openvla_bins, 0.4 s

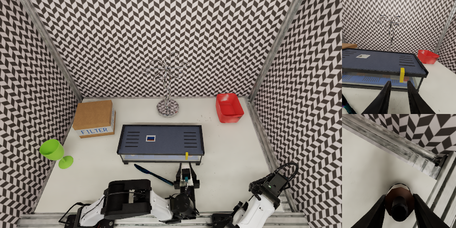R 419 360 806, 44 34 83, 51 67 -54, 53. L 62 220 772, -1 -78 63, 100 -7 -6, 30. Camera 889, -1 -63 -78

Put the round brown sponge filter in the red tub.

128 128 128 128 128 128 112 128 128 129 128 127 129 80
